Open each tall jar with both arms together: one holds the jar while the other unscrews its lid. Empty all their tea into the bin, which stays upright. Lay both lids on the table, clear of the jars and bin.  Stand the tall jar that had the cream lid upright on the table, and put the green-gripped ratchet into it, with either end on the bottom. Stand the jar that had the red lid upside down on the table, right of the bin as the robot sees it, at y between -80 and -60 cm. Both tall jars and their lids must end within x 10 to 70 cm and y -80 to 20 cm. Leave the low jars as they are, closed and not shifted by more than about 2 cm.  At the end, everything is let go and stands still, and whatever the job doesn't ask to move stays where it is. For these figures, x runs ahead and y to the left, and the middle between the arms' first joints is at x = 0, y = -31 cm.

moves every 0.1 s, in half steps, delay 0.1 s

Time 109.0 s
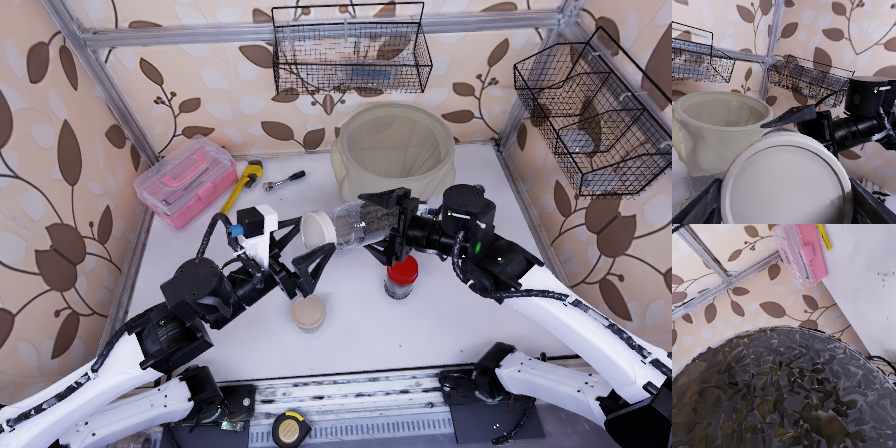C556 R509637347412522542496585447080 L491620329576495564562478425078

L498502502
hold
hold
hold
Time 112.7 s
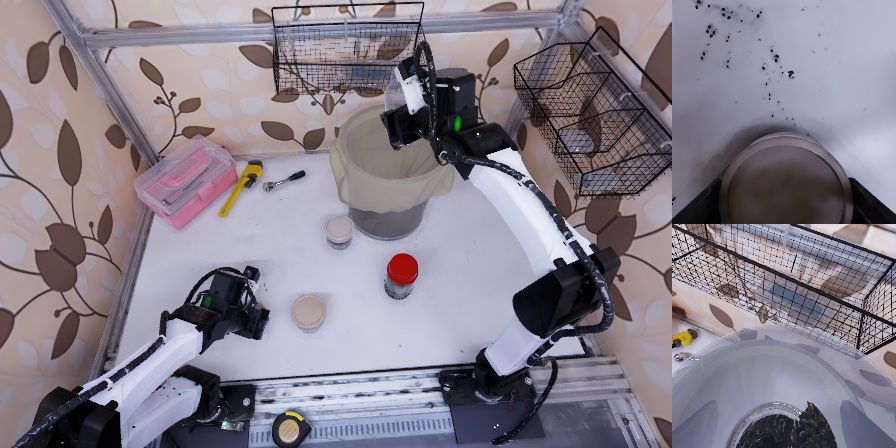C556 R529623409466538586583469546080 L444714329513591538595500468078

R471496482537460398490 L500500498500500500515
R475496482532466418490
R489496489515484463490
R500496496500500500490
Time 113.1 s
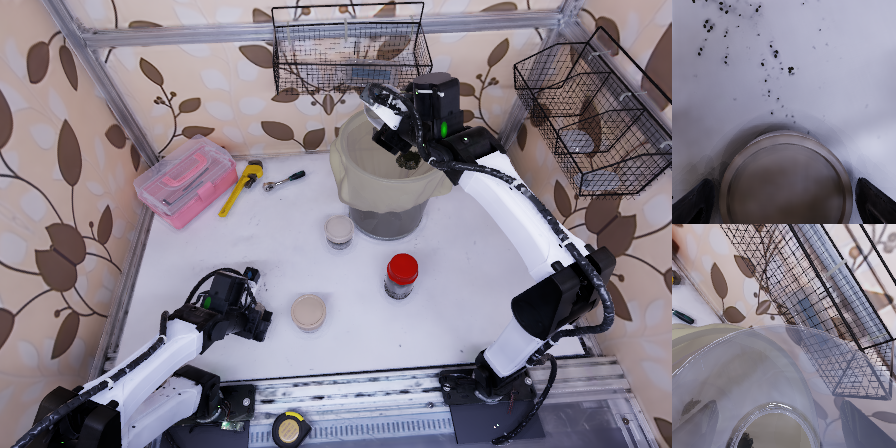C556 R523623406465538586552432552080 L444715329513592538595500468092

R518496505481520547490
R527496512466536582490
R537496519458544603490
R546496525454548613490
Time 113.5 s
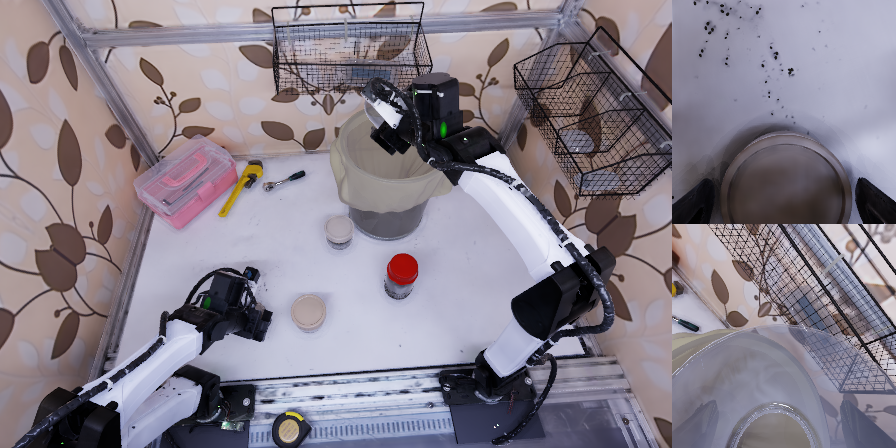C556 R526623407466538586573452549080 L444715329513591539595500468092

R540496523461542601490
R531496520468534586490
R517494513473526570490
R511494511478520561490
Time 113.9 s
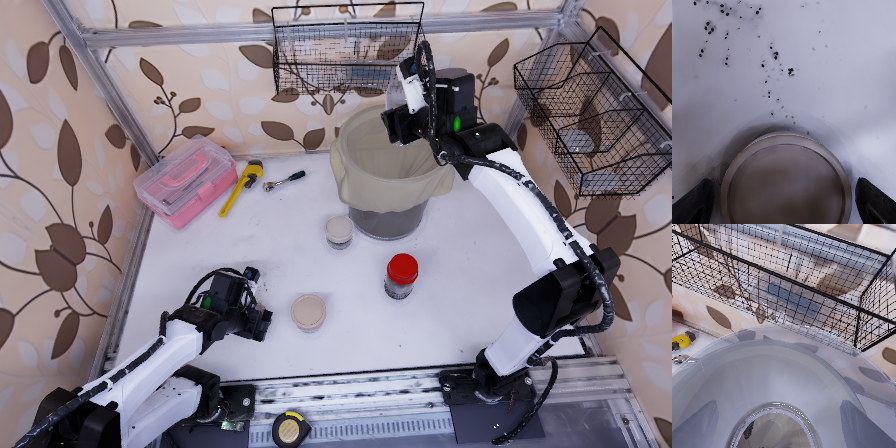C556 R532623410468538587593494537080 L444715329513591539595500468092

R517494509473526574490
R525496510465532590490
R537498511458542607490
R543496509453548619490
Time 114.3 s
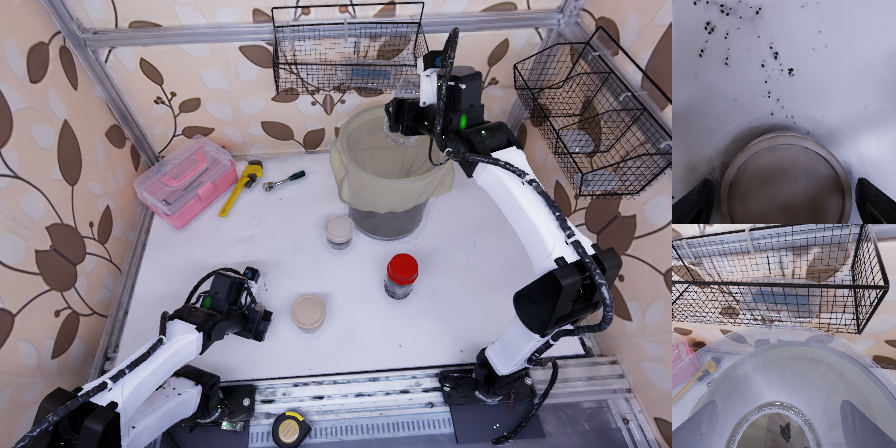C556 R536623411467538587592532521080 L444715329513591539595500468092

R544496507456546613490
R542496503460540603490
R532496500471528574490
R524496498480520551490
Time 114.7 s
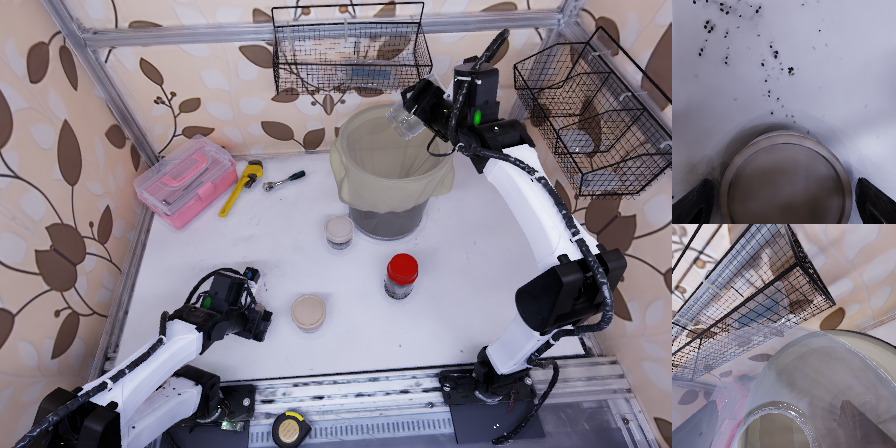C556 R543623414469538587568573493080 L444715329513592538595500468092

R514496495488510531490
R509496493493504520490
R509496493495502512490
R509496493495502508490
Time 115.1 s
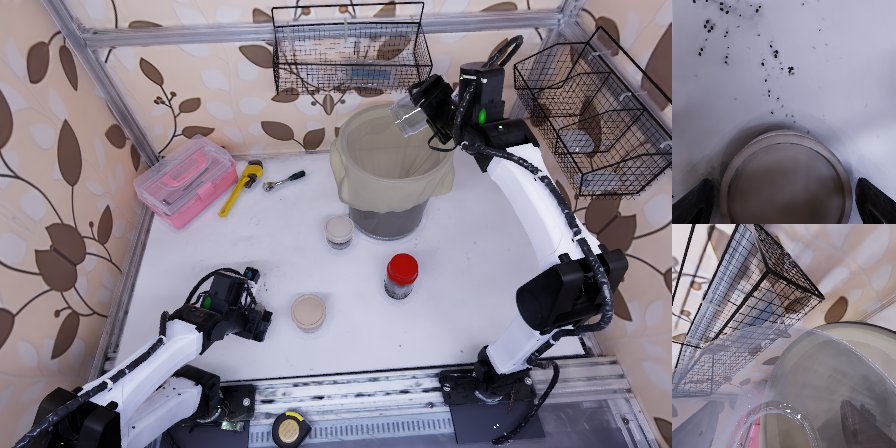C556 R544623414468538587560579488080 L444715329513592538595500468092

R509496493498502506490
R509496493498500506490
R509496493
R507496492
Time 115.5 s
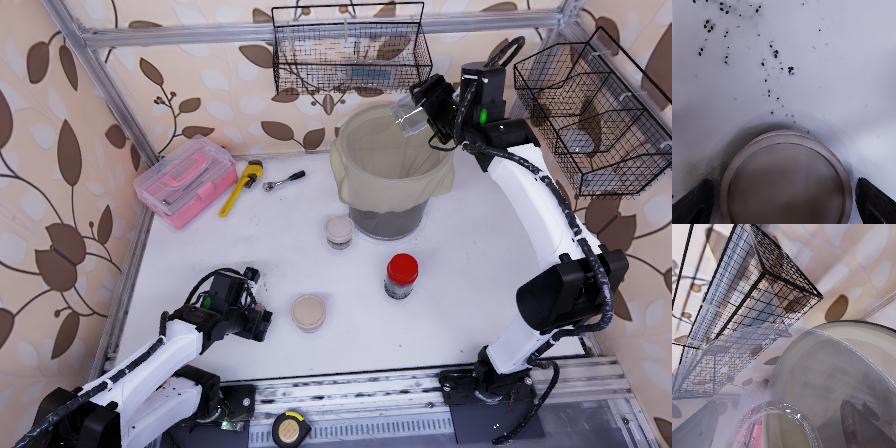C556 R545623414468538587558580487080 L444715329513592538595500468092

R500496494
R498498496
hold
hold
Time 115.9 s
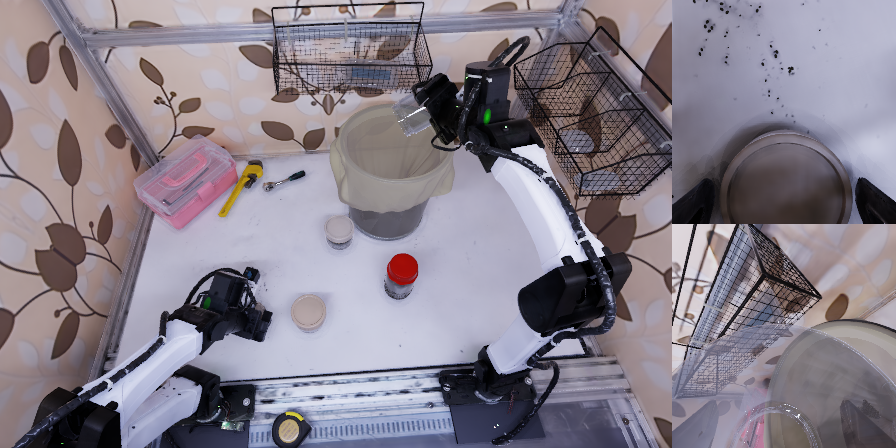C556 R545623413467538587557581486080 L444715329513592538595500468092

hold
R489496491497500512490 L495498486496500502500
R477490480496498524490 L490496469490500503500
R453482450491494539490 L485478455490500503500
R435470425490490551490 L482462445490500503500
R409464397490482559490 L495438458500504498500
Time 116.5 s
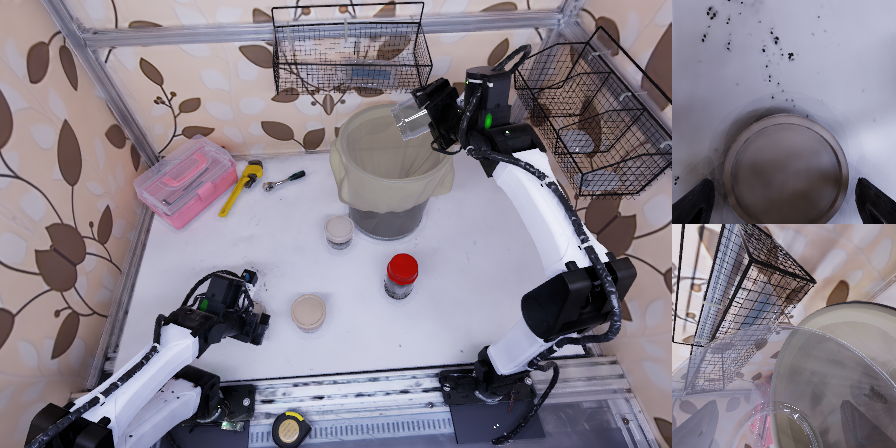C556 R542624407462539584546587481080 L443711325512592538595500468092

R398464382489478563490 L508424471509508493500
R401476376486474559490 L540410499523516482500
R405488377482472555490 L567400523536524475500
R411504379478470551490 L590390535545532465500
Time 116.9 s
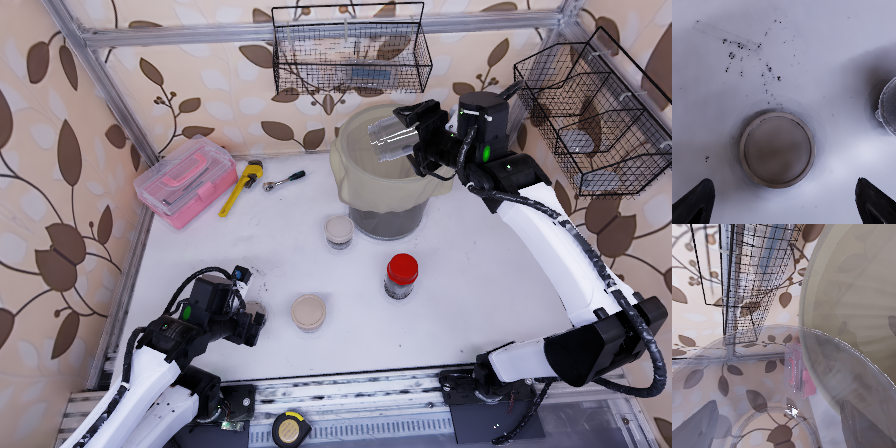C556 R527622385442532575523595478080 L447695325522584550592499461092

R415514377474470550490 L603378546553534460500
R423524374468468550490 L609360544559534454500
R429528374464468550490 L613348540564536451500
R442532385462472547490 L610334530564534447500
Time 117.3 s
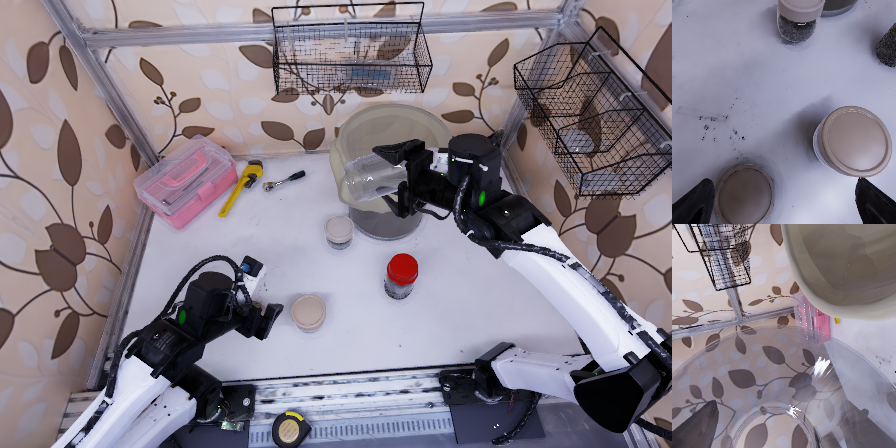C556 R516629364424528559507593464080 L461680329546564562583495444092

R449534396463474543490 L605326522564534445500
R465530425472482532490 L597316511564532443500
R476522450480486521490 L590306505566530441500
R484502479493492514490 L584304498564528443500
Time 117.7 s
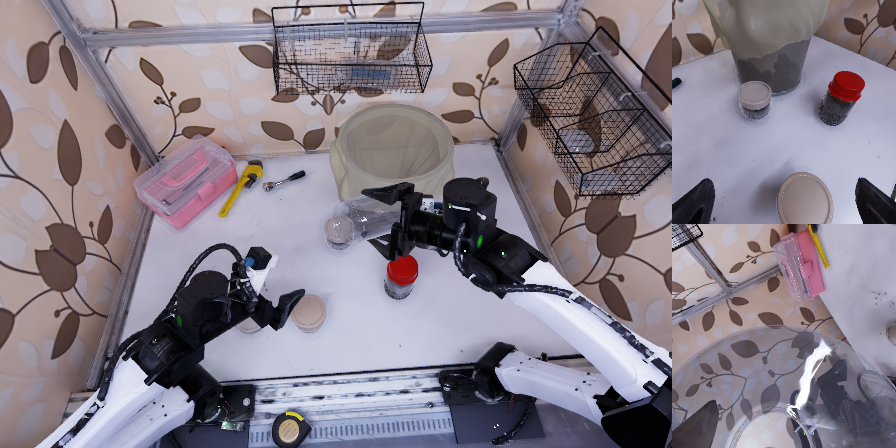C556 R511638349414526545498585448080 L475659330568534565571495429092

R486490493499496510490 L579302496562526442500
R488486499501498508490 L570324497554520448500
R488488501504498506490 L560344498548516453500
R490492501 L544386499535512466500
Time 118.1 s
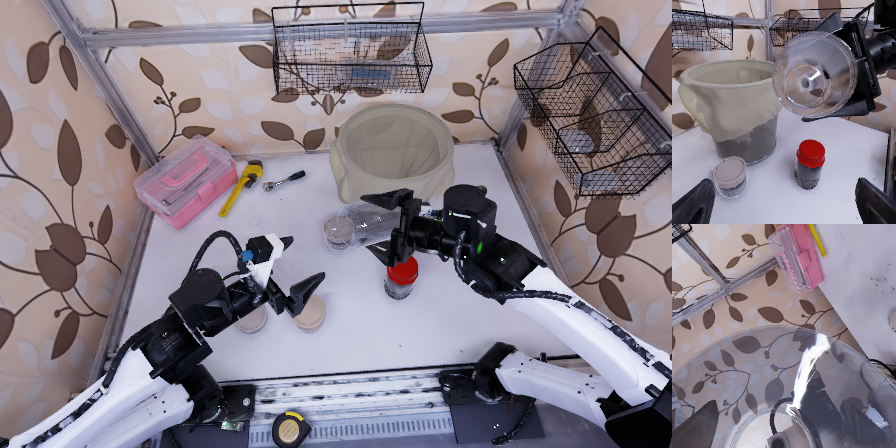C556 R510638348413524544496584446080 L487639330580503560561498420092

R490494501 L530416502524508476500
R492496501 L514440499517504483500
R494498502 L508454495513504487500
R496502504 L504464494511502489500
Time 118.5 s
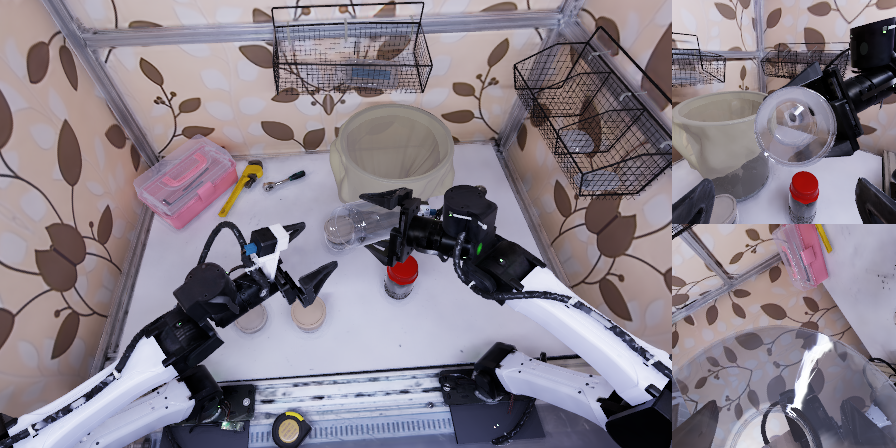C556 R509636347413521544495585448080 L491632331581494559559499419092

R496504504 L502470496509502491500
R498506502 L502472496509502493500
L500474498509502493500
L500478498506502494500
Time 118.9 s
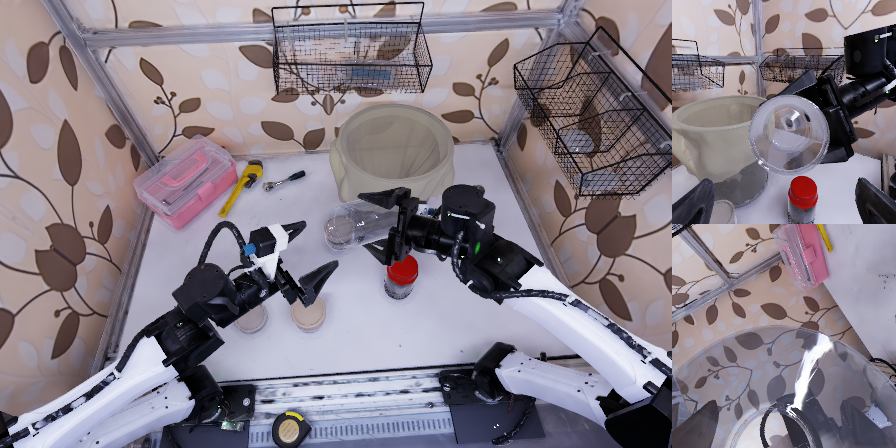C556 R509637348412521543495585448080 L491630331581492558558500419092

L500484498504502496500
L502492498
hold
L502504500
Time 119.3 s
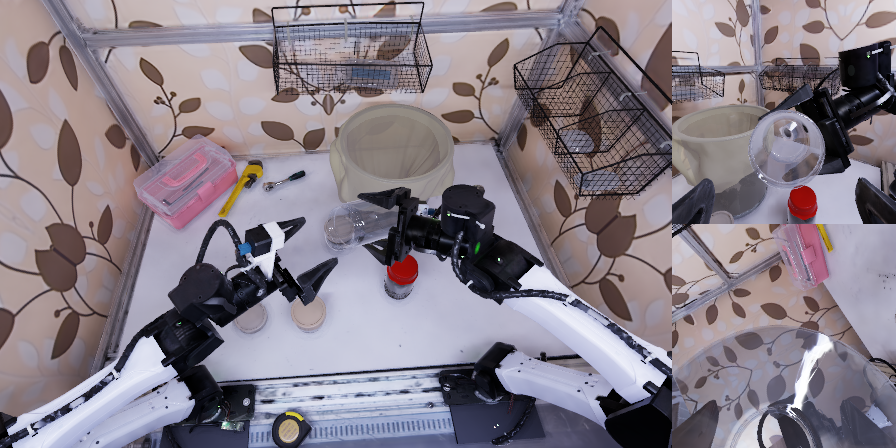C556 R509637348412521543495585448080 L491628330581488557558500418092

L502504500
L500504500
hold
L500504500
L500504500
hold
L500504502
hold
L506498504502498498500
L511494509
L526492522504498496500
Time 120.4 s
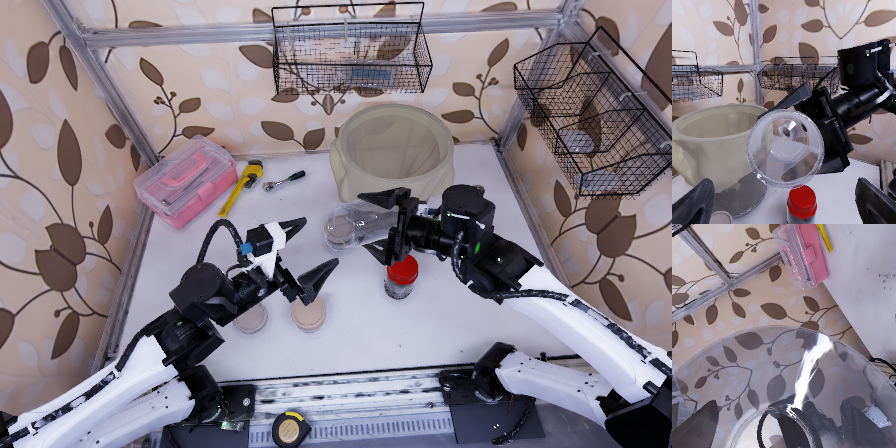C556 R509637348412521543495585448080 L492629330582489557557500418092

L538486533504496494500
L549482540505496492500
L551478542505496492500
L545478539505496492500
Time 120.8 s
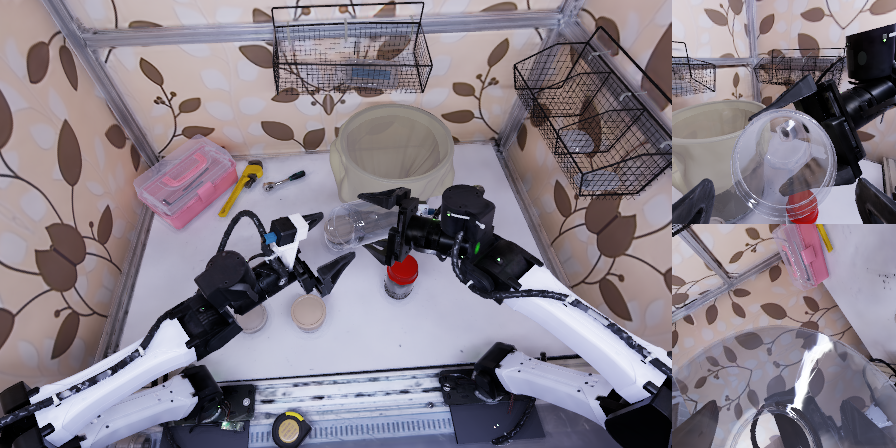C556 R509637348412522543495585448080 L501632337583494556556500417092

L538468533507496490500
L526470524507496490500
L519480517504496494500
L507486511504496494500
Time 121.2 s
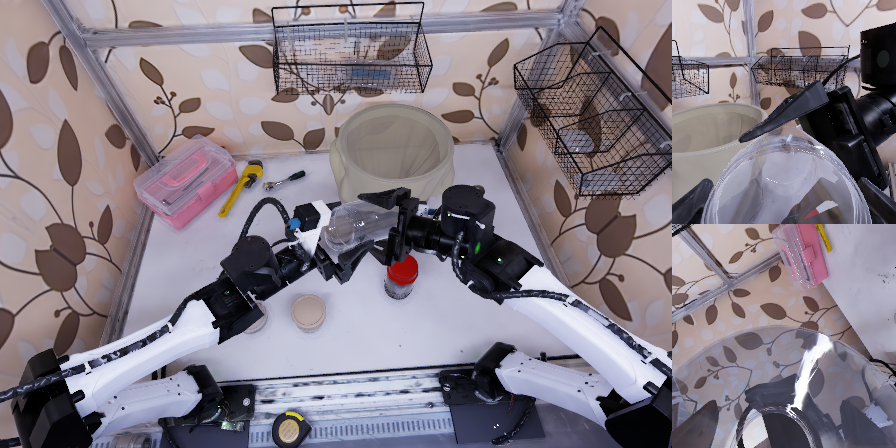C556 R509637348412522543495585448080 L507630341583493556556500417092

L502486506504496494500
L498488506502496494500
L498488504502496496500
L498490504502496496500
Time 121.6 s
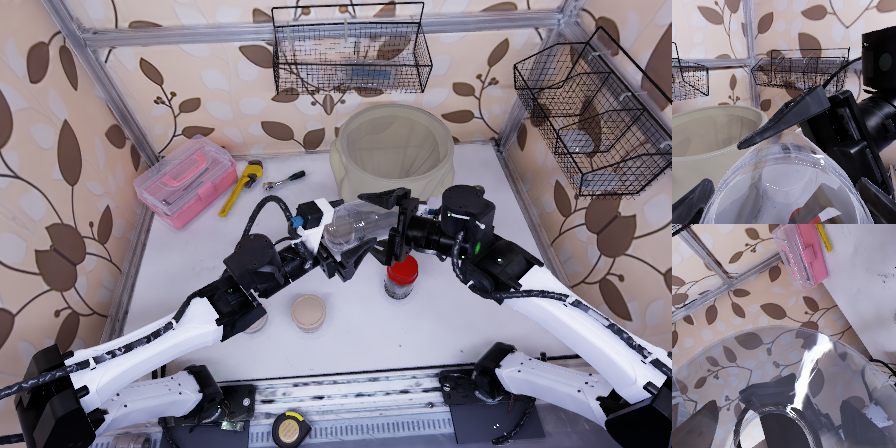C556 R509637348412522543495585448080 L508630341583492556556500417092

L498490506502496496500
L498494504
L498496504
hold
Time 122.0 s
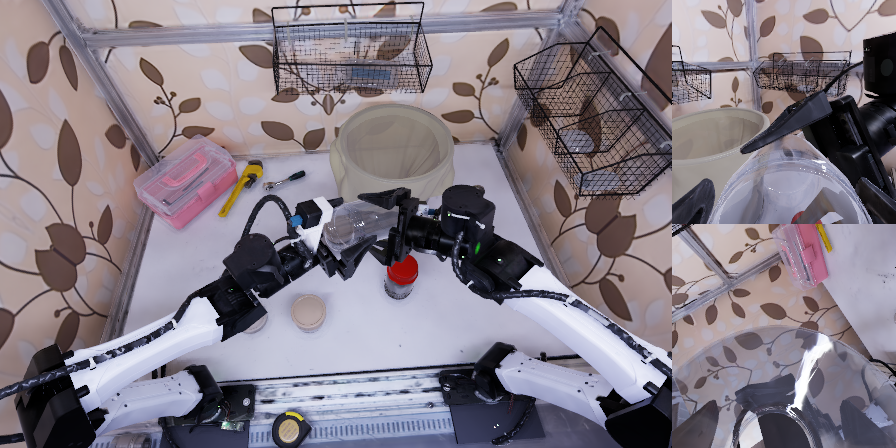C556 R509637348412522543495585448080 L507629342582490557557500418092

hold
hold
hold
hold
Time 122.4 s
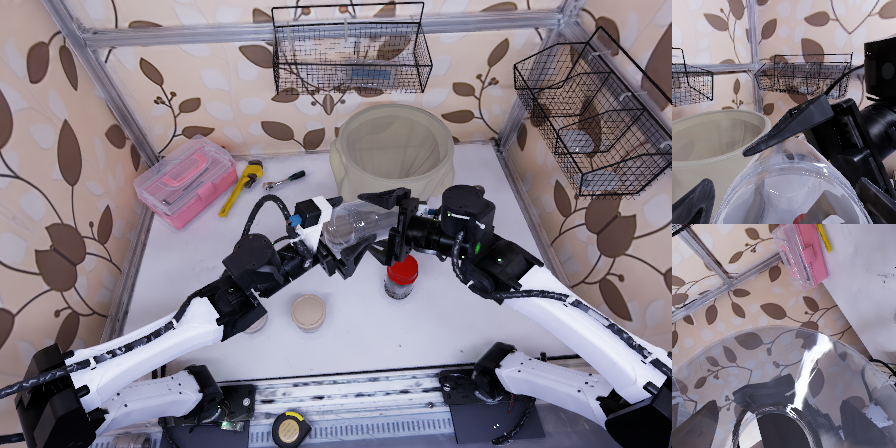C556 R509637348412522543495585448080 L507628342581490557558500418092

L500502500500500500460
L500502500500500500460
L498502502500498500460
L500502500500500500460
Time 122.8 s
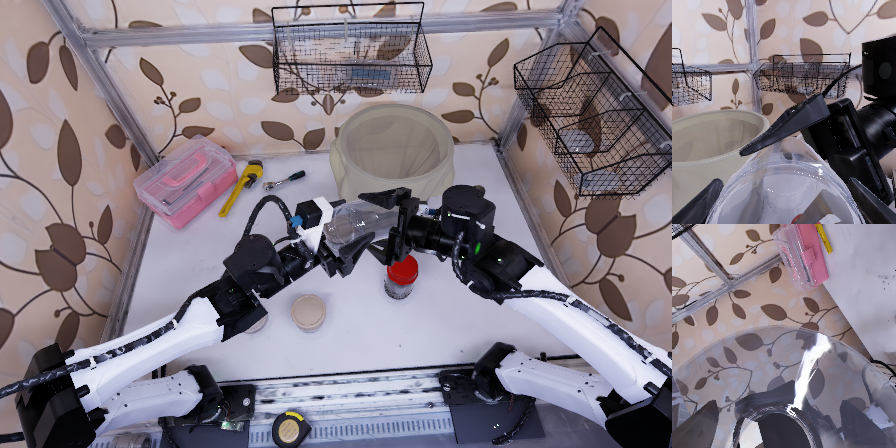C556 R509637348413522544495585448080 L508628341582490557557500418079

L500502500500500500460
R500500500500498500514
R500500500500498500514
R500500500500498500513
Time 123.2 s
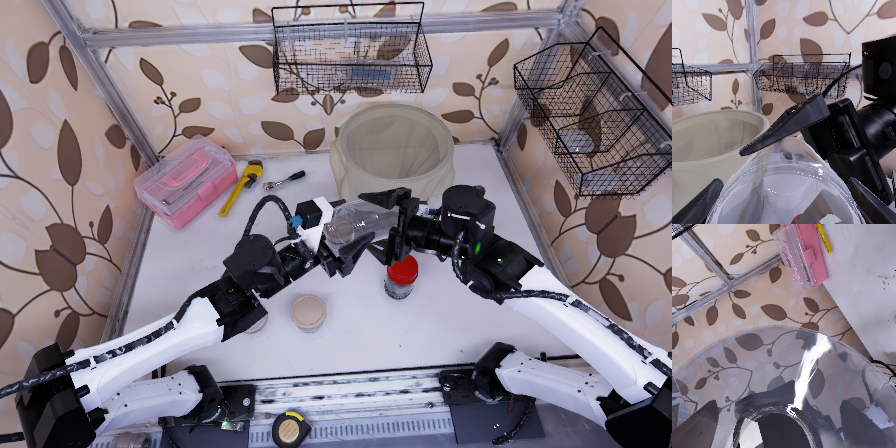C556 R509637348413522543495585448091 L508628341582490557557500418079

hold
hold
hold
R509504493498498498500
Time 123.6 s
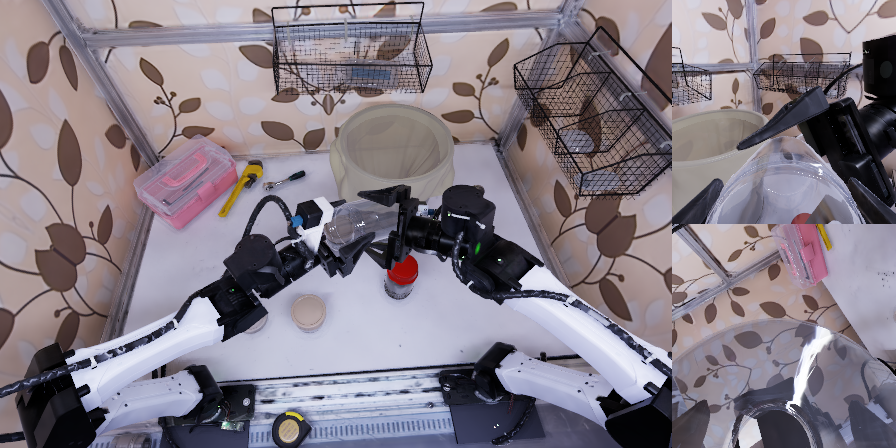C556 R509637347412522542495585447092 L508628341582490557557500418079

R517508485496496496500
R542504471494496496500
R563502460494496496500
R585492466494502496500
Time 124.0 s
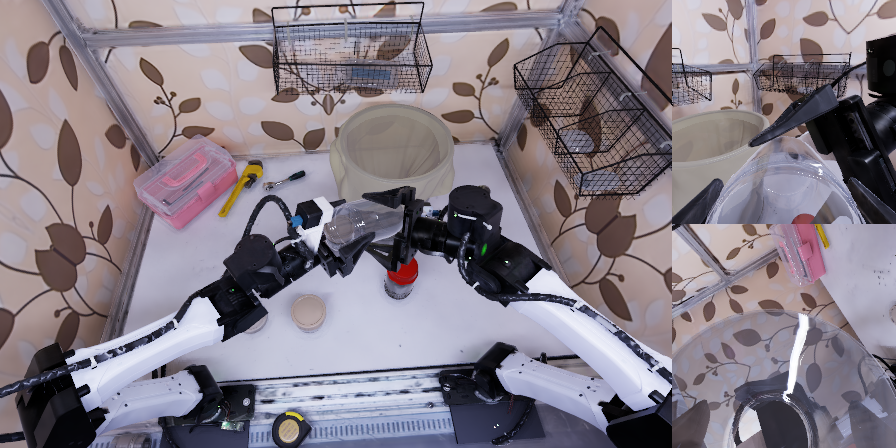C556 R514635345412522542496585447092 L508628341582490557557500418079

R594486475494508496500
R600474509494522494500 L495522508491498507490
R602454534498534496500 L491542515485496515490
R607432552504544496500 L475574536472490528490
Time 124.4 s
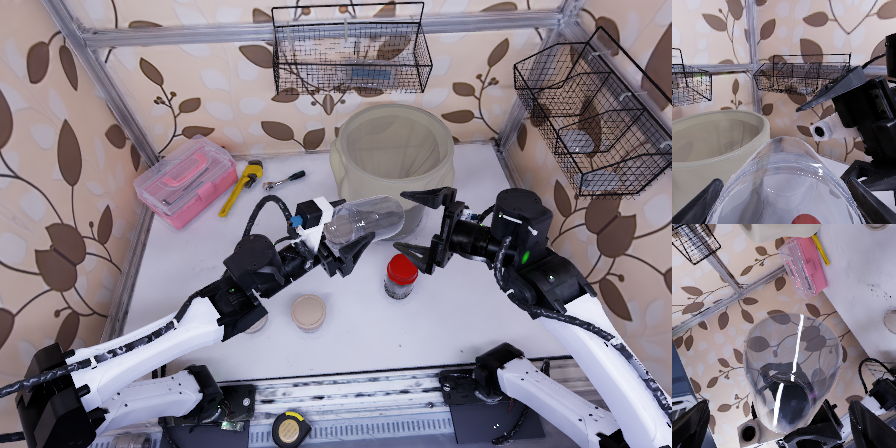C556 R531630346418522553489585449092 L508629342582491557557500418079

R612428560504550496500 L460598553463484537490
R618430557504552496500 L443614570452476547490
R622432553502554496500 L432616575446474548490
R617442543502550496500 L424612577442472548490
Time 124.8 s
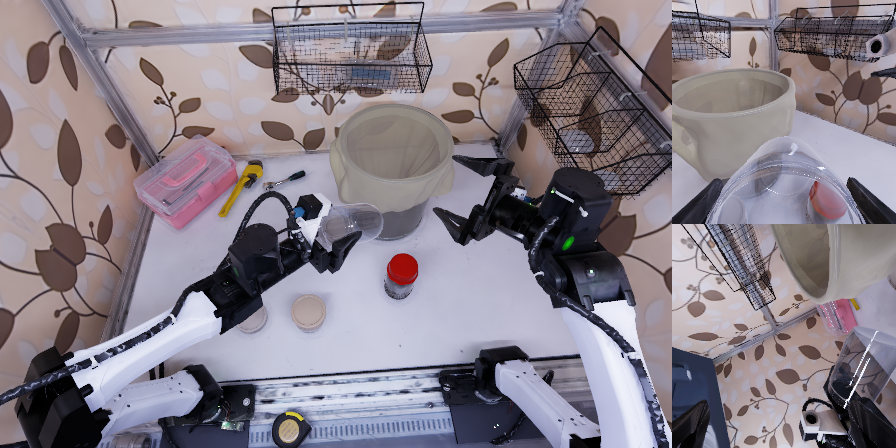C556 R551617355438518577476588459092 L499644352573518566568498427079

R608446532502546496500 L417616572440470548490
R581458518502536496500 L409616560438470548490
R557466510502526498500 L404614551436468547490
R532482504500514498500 L395608540437466545490
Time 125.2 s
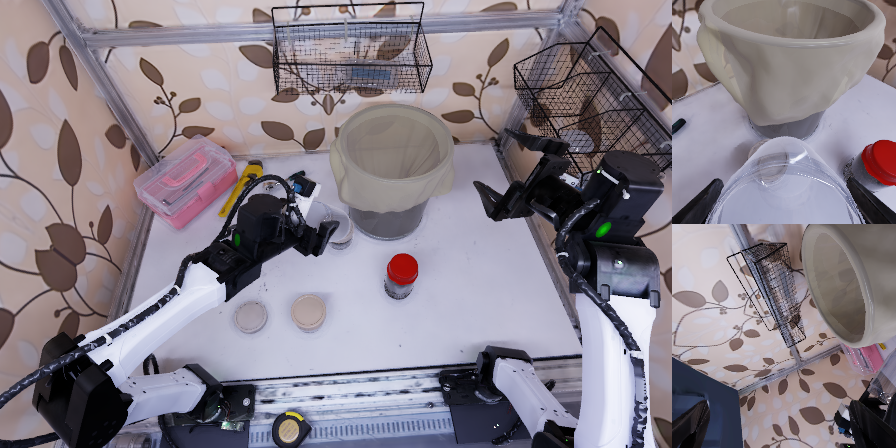C556 R565609359455516588469589468092 L486660366553551568580495441079

R518490503498510498500 L387604534437466544490
R510496503498506500500 L382602523439466540490
R508496503 L380598517441466536490
R508494503 L397592511450470528490
